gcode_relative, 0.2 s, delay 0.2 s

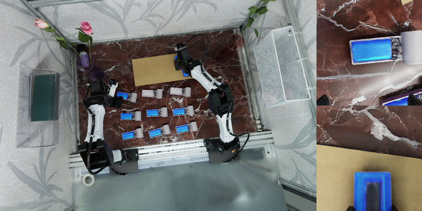R 551 -116 23, 51 9 -86, 17 -98 0, 37. L 334 301 99, 23 -18 -96, -37 -93 9, 85. Camera 108 72 1103, 16 -2 -99, -11 -99 0

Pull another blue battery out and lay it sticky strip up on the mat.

T1 G91 G1 X-0.3 Y0.0 Z-0.5 A0.0 B0.0 C0.0 S0.0
T2 G91 G1 X0.0 Y0.0 Z0.0 A0.0 B0.0 C0.0 S86.4
